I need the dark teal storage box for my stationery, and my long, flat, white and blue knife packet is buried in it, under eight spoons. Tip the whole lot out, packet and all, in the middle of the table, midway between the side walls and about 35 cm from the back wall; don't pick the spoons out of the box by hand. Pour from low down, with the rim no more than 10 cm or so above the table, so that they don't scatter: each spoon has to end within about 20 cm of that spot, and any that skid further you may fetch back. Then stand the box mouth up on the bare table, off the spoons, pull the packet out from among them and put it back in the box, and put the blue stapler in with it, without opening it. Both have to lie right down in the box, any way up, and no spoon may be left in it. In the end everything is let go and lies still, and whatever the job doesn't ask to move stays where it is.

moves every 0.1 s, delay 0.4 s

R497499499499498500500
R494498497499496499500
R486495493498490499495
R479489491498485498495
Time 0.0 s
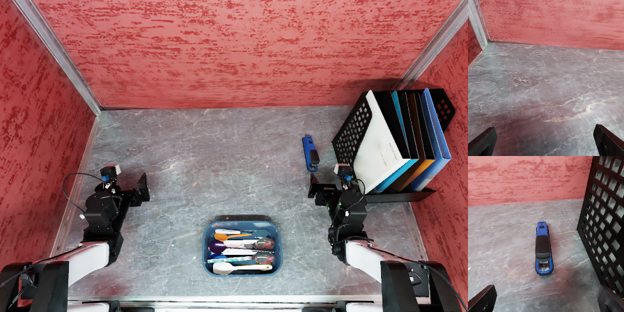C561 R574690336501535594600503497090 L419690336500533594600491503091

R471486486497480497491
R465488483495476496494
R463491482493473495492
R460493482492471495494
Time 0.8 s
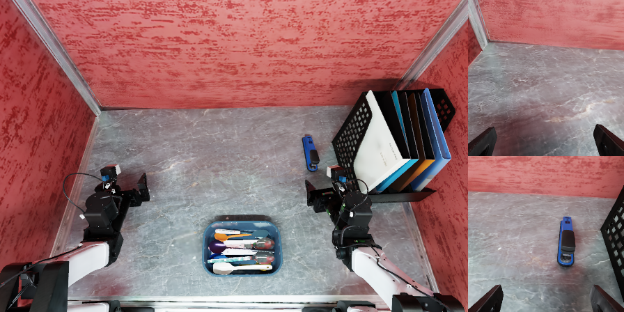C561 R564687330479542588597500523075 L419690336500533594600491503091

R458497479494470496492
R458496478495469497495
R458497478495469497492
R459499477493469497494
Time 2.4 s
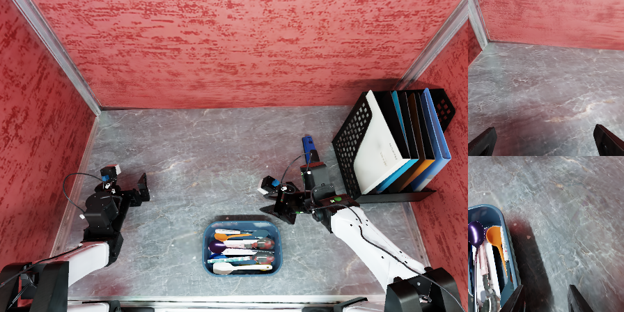C561 R520688311428568513524506597035 L419690336500533594600491503091

R485496486495488501500
R485495487495489502500
R487496488495490502500
R488496487495490502495
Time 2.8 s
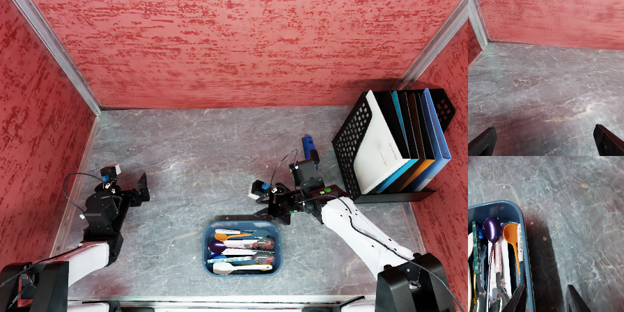C561 R517689308428570504515509599035 L419690336500533594600491503091

R487496487495490502495
R489495489495492502500
R491495490496494503500
R494495491496496503500
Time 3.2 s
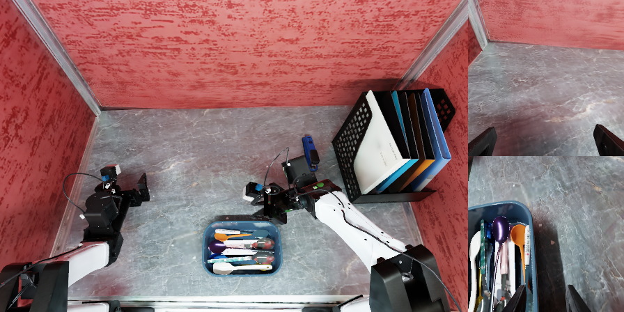C561 R514689306429571497506511599032 L419690336500533594600491503091

R494495492496497503500
R495495492496497503500
R495495492496497503500
R495495494497497502500
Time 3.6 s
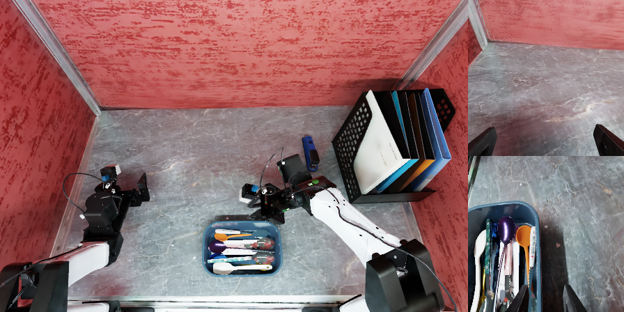C561 R512689306430571494503511599030 L419690336500533594600491503091

R496497497498498502500
R498498498
hold
hold
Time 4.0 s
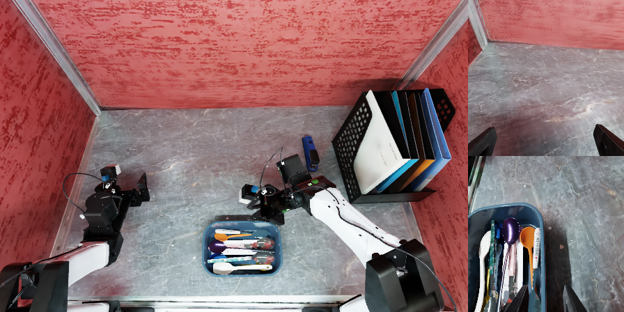C561 R512689304429570491501514599030 L419690336500533594600491503091

hold
hold
hold
R499505500
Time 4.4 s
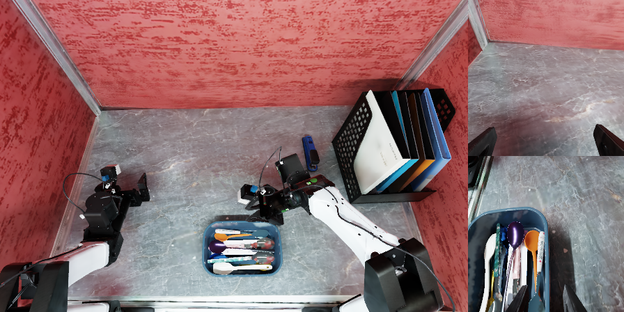C561 R511688304428569489500515599030 L419690336500533594600491503091

R497509499
R494519497
R491528494500499499500
R493526495
R493524498500501499495
R494520500501502500495
R495520500
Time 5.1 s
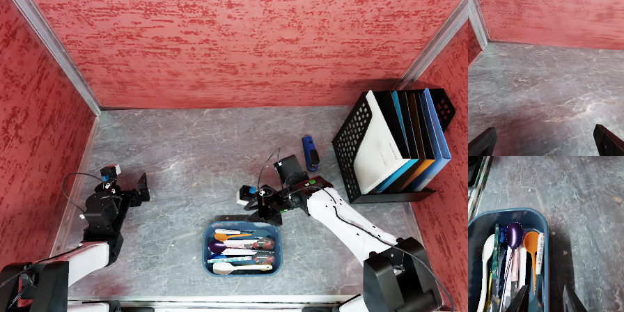C561 R509691302428568488498514599030 L419690336500533594600491503091

R495520500
R496517501
R497515501
R498514500
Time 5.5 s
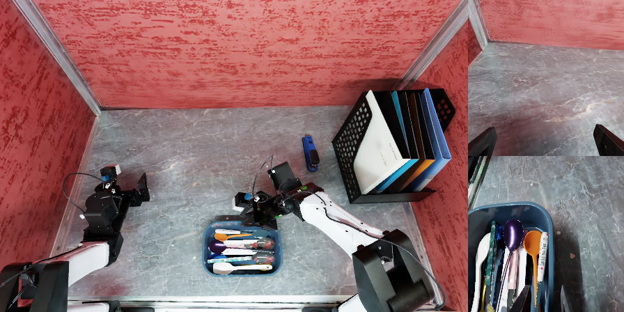C561 R507698301428568487496515599026 L419690336500533594600491503091

R499514500
R499514500500502498500
R499514500500502498500
R500512500500502497500
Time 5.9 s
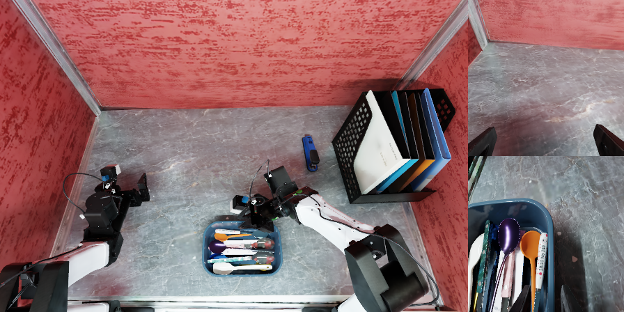C561 R505701301427567487496514599026 L419690336500533594600491503091

R501510500500502497500
R502508500500502497500
R503508501500502497500
R503508501500502497500
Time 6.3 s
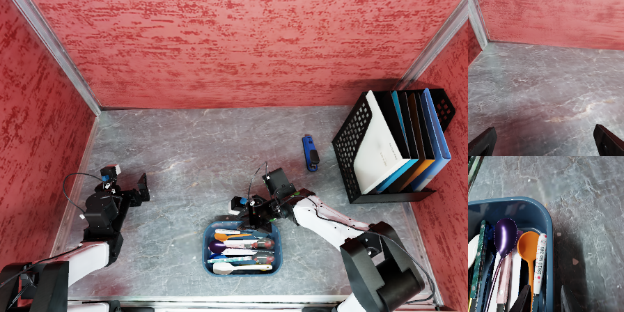C561 R504703301427567487496515599026 L419690336500533594600491503091

R503508501500502497500
R503507500500502498500
R503505500
R502503500
hold
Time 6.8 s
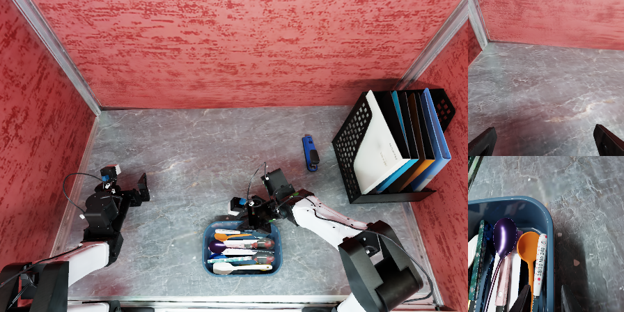C561 R504703301427568487496515599026 L419690336500533594600491503091

hold
hold
hold
hold
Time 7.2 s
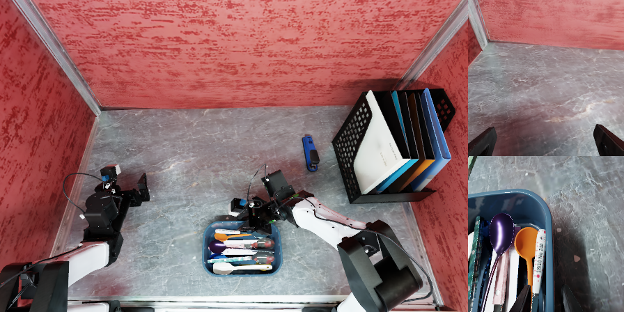C561 R505705301428569488498515599026 L419690336500533594600491503091

R500499500500500500474
R500499500500500500474
R500499500500500500490
R500499500500500500495
R500499500500500500495
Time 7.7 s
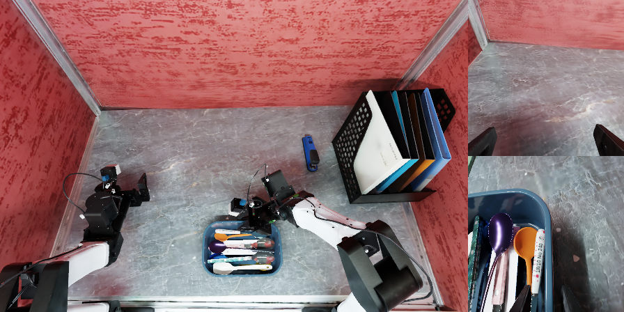C561 R505705301428569488498514599007 L419690336500533594600491503091

R500499500500500500495
hold
hold
hold
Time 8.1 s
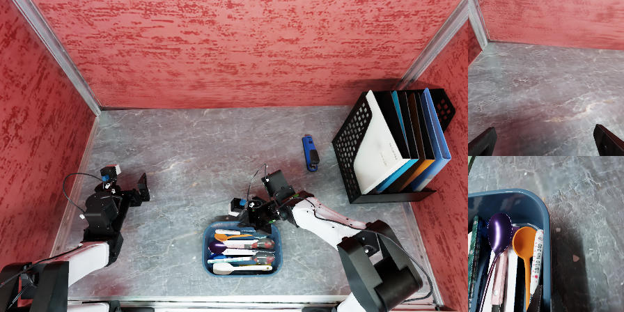C561 R505705301429569489498514599005 L419690336500533594600491503091

hold
R500496500
R500494500
R501488502501502499495
R502482505502505499495
R504477512504510497495
R505473519505515497495
R506472525508520497495
R506473529509523498495
R506473532510525499495
R505473536512526499495
R504473538513526499495
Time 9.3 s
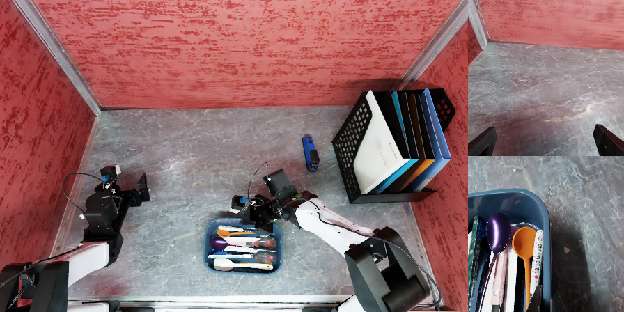C561 R508702304433575499510511599005 L419690336500533594600491503091

R505472539514527499495
R506472541515527498495
R507471542516528498495
R508470543517528497495
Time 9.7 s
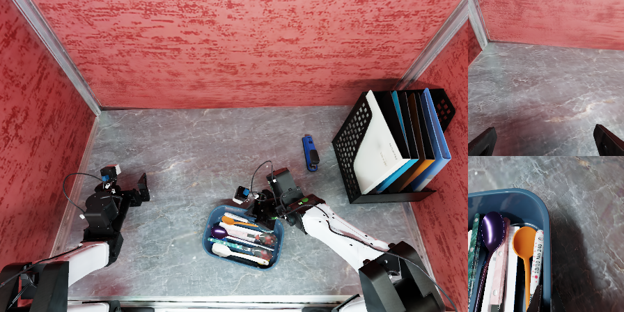C561 R511699311442579520536502593005 L419690336500533594600491503091

R509468545518528497495
R511466548519529496495
R512464550520530495495
R512464550521530495495
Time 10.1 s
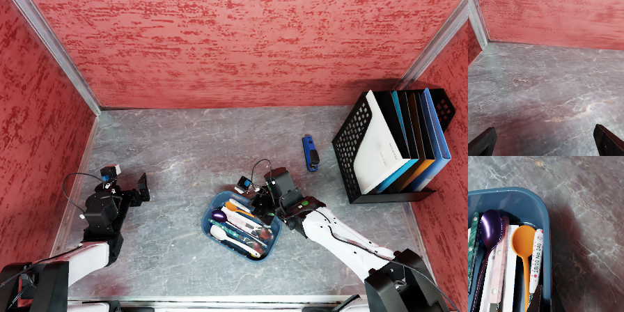C561 R513697317452580535554495584005 L419690336500533594600491503091

R511465549520529496495
R509467546518528497495
R509468542517526498495
R508469537516523499495
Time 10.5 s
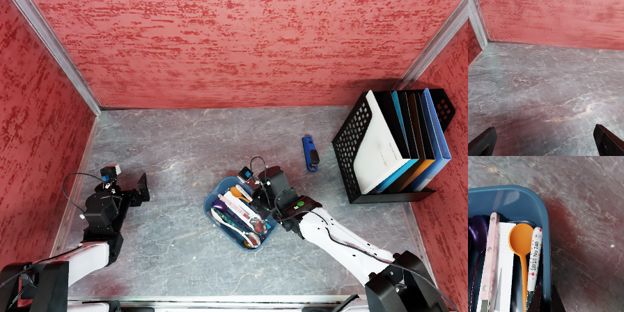C561 R517694325471579553571481568005 L419690336500533594600491503091

R505471529514516501495
R503471526513514501495
R501472525513512502495
R500471526513512502495
